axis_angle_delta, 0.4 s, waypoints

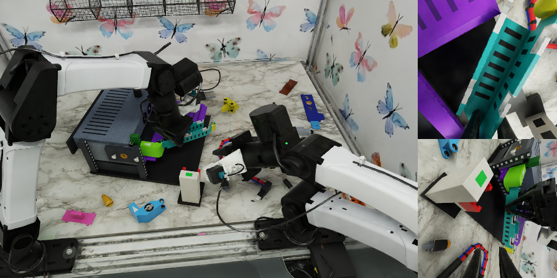R 163 -137 123, 49 65 -57, 57 25 78, 23. L 261 -32 92, 10 -10 -99, -64 -76 2, 21. Camera -307 -70 685, 69 -6 -72, -10 -100 -1

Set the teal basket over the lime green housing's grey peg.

right position: 0.0 0.0 0.0; rotation: -0.79 -0.41 -0.45 0.1; gripper: 2.3
left position: -0.2 -2.2 1.0; rotation: -0.25 -0.19 -0.95 14.0; gripper: 2.0
